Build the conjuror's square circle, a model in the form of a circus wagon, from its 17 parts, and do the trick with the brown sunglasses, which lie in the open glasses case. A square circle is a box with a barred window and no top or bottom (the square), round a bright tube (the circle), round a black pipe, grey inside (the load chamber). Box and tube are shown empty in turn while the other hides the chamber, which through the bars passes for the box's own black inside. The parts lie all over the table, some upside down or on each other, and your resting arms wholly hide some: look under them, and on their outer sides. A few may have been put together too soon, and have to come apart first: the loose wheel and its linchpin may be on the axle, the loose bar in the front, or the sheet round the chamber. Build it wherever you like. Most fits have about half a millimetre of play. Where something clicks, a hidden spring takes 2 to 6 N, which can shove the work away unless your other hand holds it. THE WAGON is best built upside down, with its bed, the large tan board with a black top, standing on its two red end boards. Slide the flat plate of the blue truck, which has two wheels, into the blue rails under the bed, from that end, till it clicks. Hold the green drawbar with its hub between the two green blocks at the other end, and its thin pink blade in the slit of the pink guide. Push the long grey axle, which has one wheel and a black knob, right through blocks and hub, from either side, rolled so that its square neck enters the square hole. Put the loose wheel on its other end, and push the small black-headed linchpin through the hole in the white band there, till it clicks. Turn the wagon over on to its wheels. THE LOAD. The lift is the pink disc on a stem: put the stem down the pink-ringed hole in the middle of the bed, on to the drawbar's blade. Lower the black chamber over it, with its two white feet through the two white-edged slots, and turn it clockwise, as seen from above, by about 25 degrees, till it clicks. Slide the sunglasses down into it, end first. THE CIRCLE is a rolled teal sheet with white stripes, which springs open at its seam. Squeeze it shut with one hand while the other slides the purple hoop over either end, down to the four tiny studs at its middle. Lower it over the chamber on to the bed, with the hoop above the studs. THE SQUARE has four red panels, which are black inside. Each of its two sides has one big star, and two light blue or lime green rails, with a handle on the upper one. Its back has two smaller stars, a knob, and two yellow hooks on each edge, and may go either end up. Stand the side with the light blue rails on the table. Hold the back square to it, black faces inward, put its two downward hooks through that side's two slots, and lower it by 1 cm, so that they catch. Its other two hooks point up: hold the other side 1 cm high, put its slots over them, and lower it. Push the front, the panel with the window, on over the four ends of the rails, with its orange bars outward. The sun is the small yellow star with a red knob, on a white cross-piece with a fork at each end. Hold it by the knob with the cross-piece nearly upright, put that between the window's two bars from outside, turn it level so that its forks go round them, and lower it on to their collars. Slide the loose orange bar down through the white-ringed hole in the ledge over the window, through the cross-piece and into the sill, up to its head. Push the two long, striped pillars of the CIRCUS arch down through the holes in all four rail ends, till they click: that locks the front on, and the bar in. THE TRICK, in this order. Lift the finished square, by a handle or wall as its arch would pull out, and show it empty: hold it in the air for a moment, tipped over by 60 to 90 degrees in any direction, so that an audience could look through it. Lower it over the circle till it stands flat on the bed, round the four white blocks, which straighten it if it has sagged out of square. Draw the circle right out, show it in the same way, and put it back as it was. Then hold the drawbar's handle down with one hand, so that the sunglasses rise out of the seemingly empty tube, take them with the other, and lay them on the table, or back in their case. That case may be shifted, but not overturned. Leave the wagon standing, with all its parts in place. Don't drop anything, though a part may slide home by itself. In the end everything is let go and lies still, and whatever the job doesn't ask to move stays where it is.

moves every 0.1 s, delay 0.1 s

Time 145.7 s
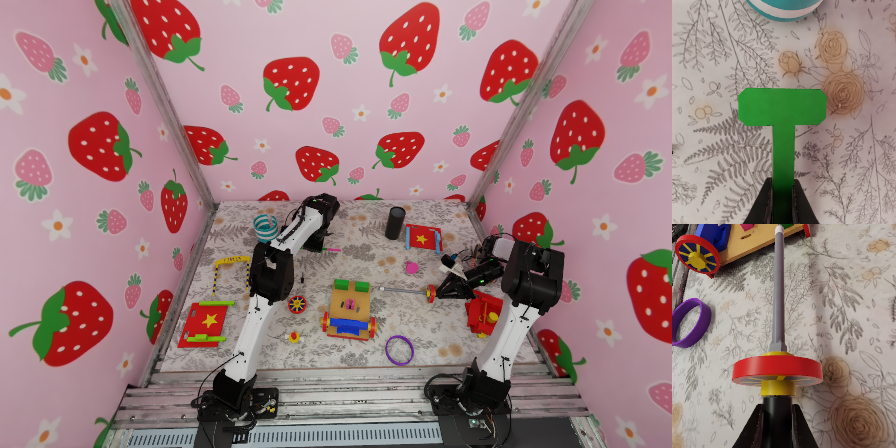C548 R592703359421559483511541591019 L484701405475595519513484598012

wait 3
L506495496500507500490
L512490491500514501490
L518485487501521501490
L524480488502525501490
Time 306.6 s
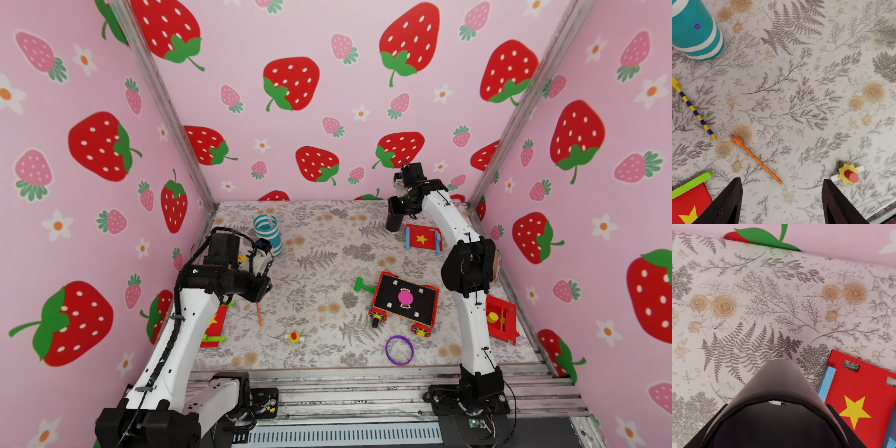C548 R565679433491586551598499520060 L457668349524585547588501453053

R501506497497500499490
R501503498
hold
hold
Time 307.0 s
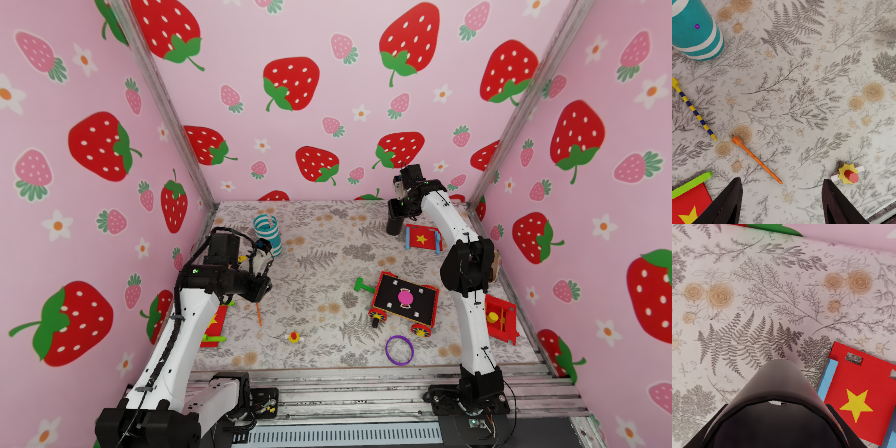C548 R565682431492588547598499520060 L457668349524585547588501453053

R500498501
R500498501
hold
hold
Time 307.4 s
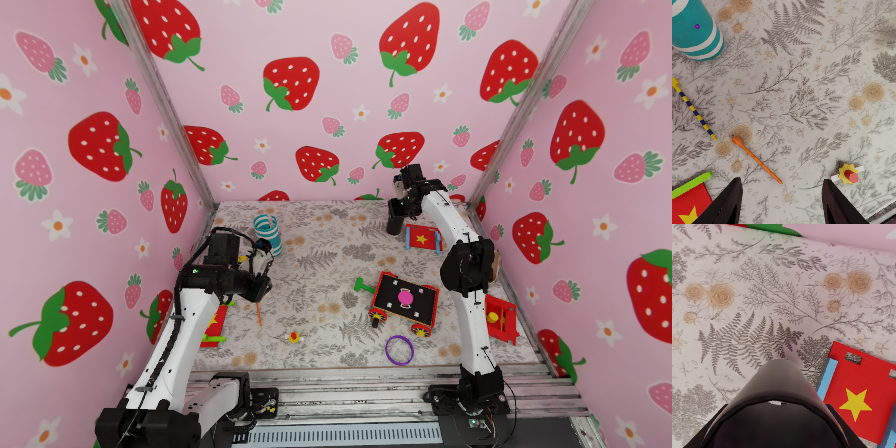C548 R565681431492588547598499520060 L457668349524585547588501453053

hold
R499495486500502500490 L507503502501505498500
R498491472500504500490 L515507505502509495500
R499484459500505500490 L522511507503513492500
R497470472505505500490 L519510506502511493500
R495459476509505501490 L520509507503512493506
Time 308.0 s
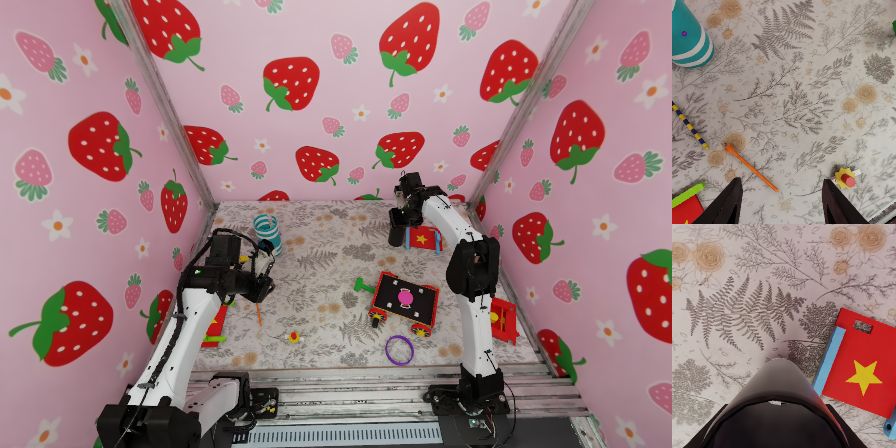C548 R566686422494591540598498518060 L460670349530584546585498448053

R497462473508506501490 L523507508504514492506
R500472461504508501490 L527510509504516491500
R500474457503508500490 L529511509504518491500
R499473457504508501490 L530510509505518490500
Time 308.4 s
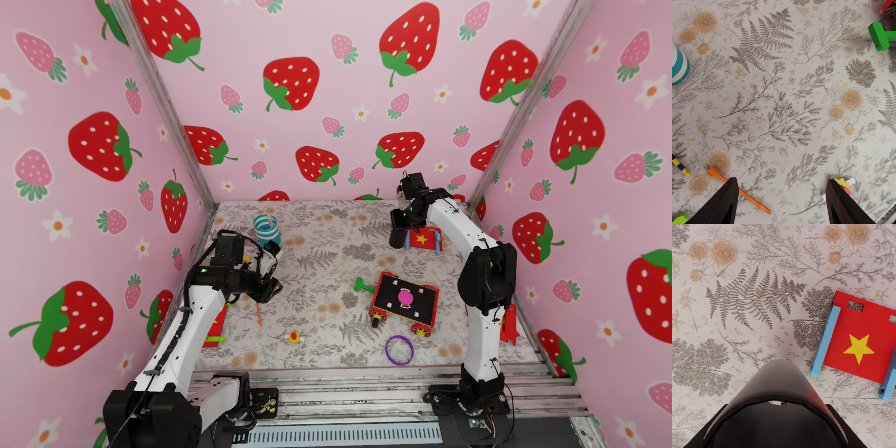C548 R565678412495590544599498514060 L465673352540580544579493439058

R500473457504509500490 L530509509506518490500
R501476456504509500490 L531509508506518490507
R502480454503509500490 L531509508506519489507
R503485452502509500490 L531508508506519489500
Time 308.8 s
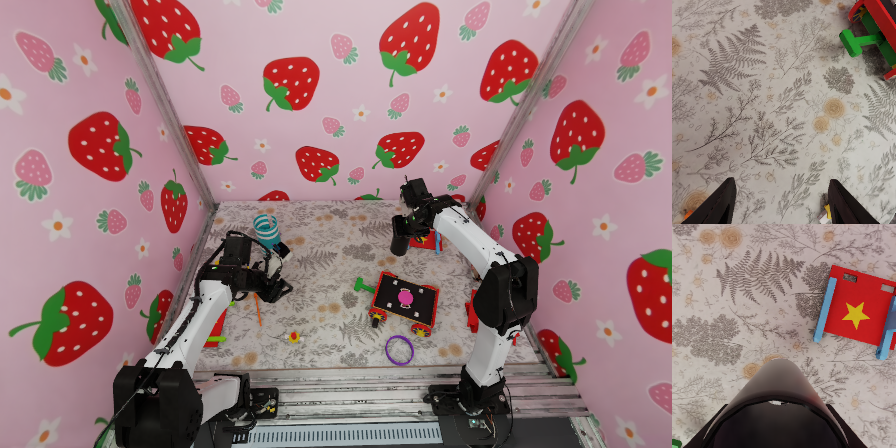C548 R563671397498589546600499507060 L473677354554575539567489427064

R504488451502510500490 L530508507505519489500
R504490451501510499490 L531508506506519489500
R505492450501510499490 L531508505506518489500
R506494450501511499490 L531508505506518489506
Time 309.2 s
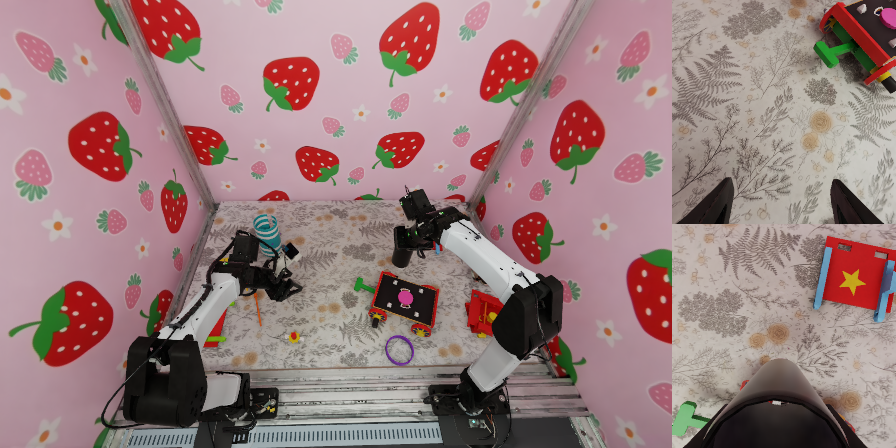C548 R563668385500589546600499502060 L479680357565569533556486418064

R507497449501511499490 L530508505505518489506
R508498449501511499490 L530508505505518488500
R508499449501511498490 L530507505506518488500
R509499450500511498490 L530504505507519488500
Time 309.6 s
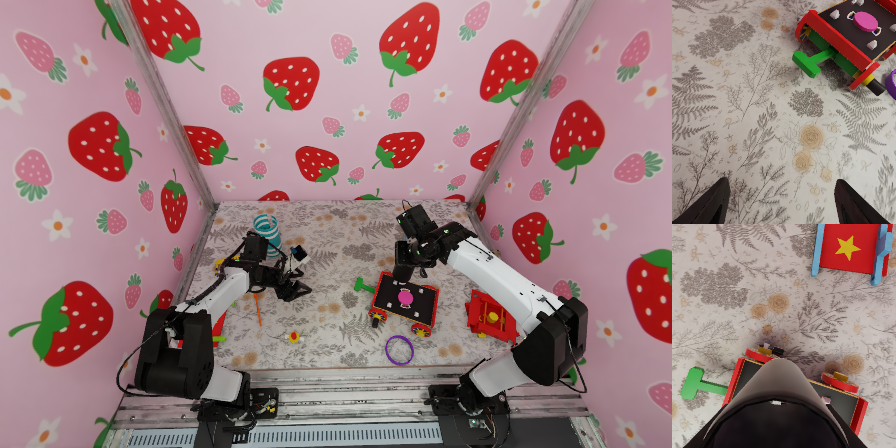C548 R561667368502589546600500495060 L487685359575562522541483410069

R510500450500512498490 L530502506507519488500
R512501465500510498490 L533502508508521486507
R514502479500508497490 L537503510509522484507
R514502491501507497490 L539505509508524483500
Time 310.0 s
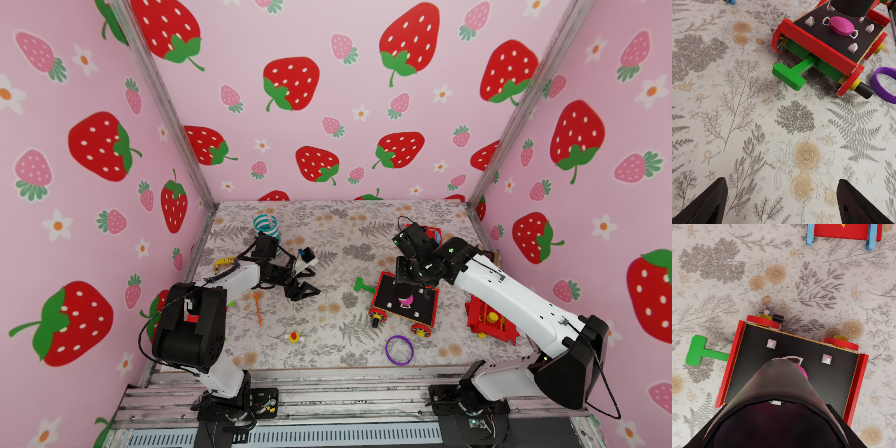C548 R561666357504589546599501490060 L494689361583555513526483405074

R512502494501505497490 L540506508508525483500
R511502494501503497490 L539504508508525482500
R510502495501502497490 L539504506508525482500
R508501496501502497490 L527501499505518486500
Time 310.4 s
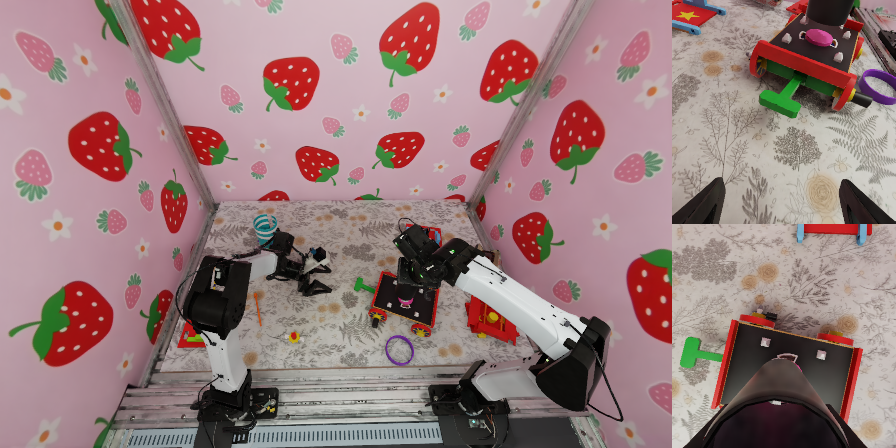C548 R562667356506589545599500486060 L505694366590543496502488401076

R505499498 L524502496503517487500
R502499499 L521502494501516488500
L522504498501516488500
L516504494499512491500
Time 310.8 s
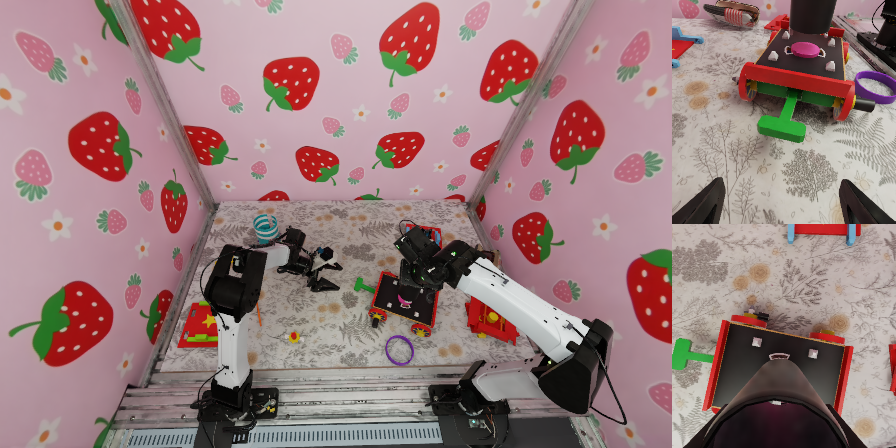C548 R564667355509588546599498484060 L512696370592535485485496401076

L513503490497510492500
L511501491497509492500
L512502493497509492500
L512503493496509493500
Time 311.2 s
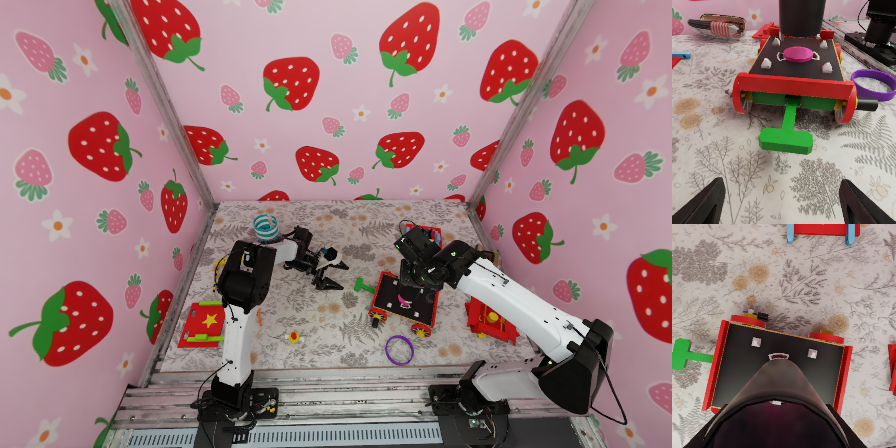C548 R564667355509588546599498484060 L516697370592531477476501403076

L511503491495508494500
L510503491495508494500
L510503491494507494500
L507502491494506495500
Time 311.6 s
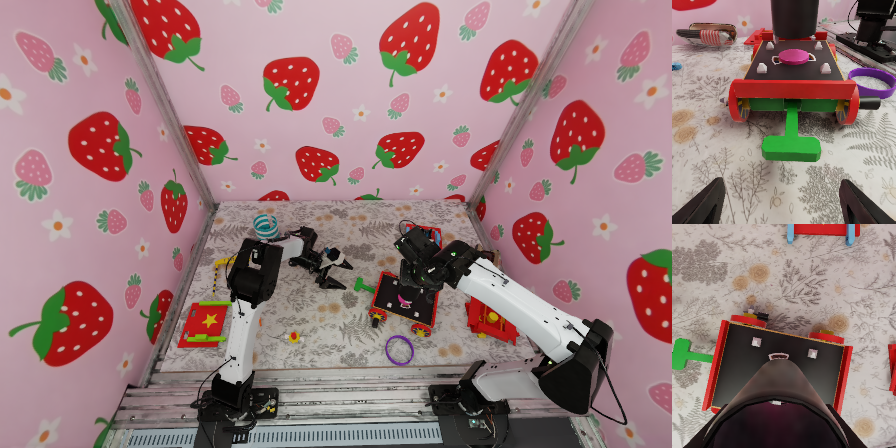C548 R564667355509588546599498484060 L519699372592527471469504405076

L505501490493504496500
L503499490493502497500
L503499491493501497500
L503500492494501497500
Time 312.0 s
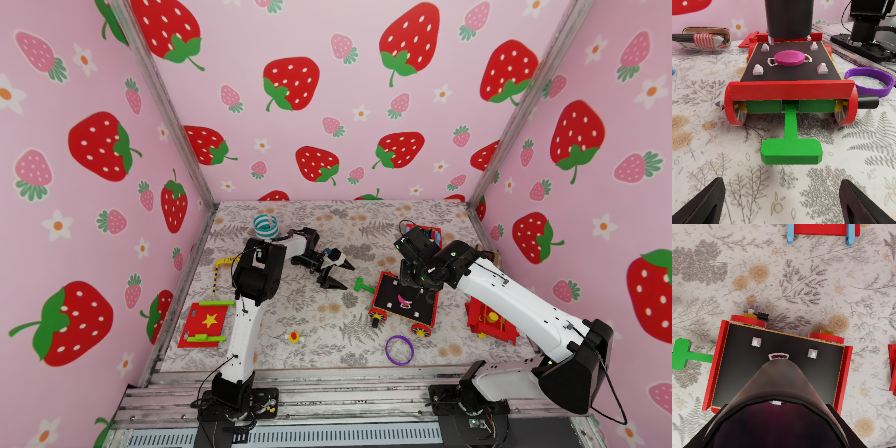C548 R564667355509588546599498484060 L520699371591526469466504406076

L503500492494501497500
L502501492494501498500
L501502494495501499500
L500502496497500500500
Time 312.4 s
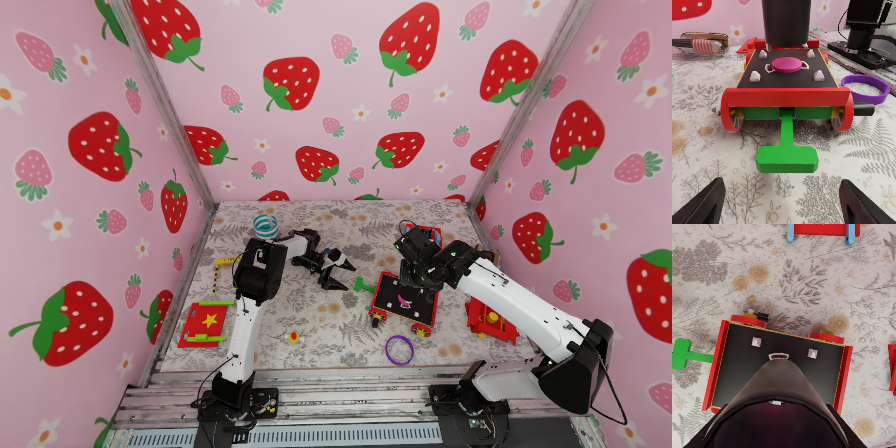C548 R564667355509588546599498484060 L521699370592523467466502406076

hold
hold
hold
hold
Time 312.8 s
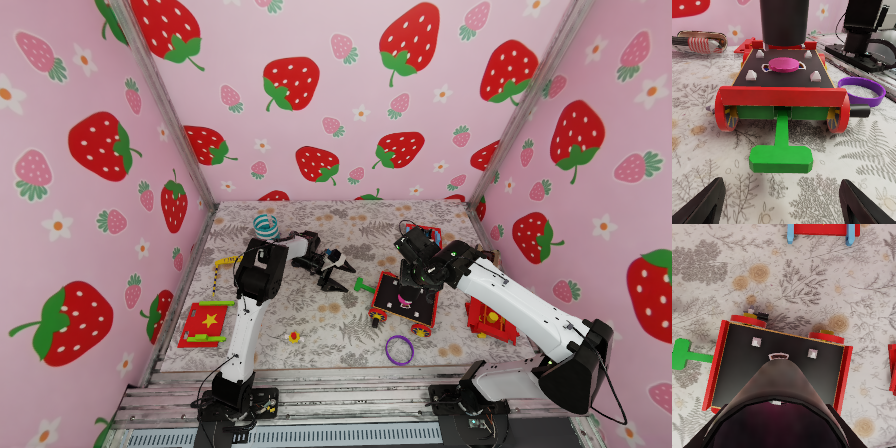C548 R564667355509588546599498484060 L521699369592522466466499406076

hold
hold
L500498501
L500498501
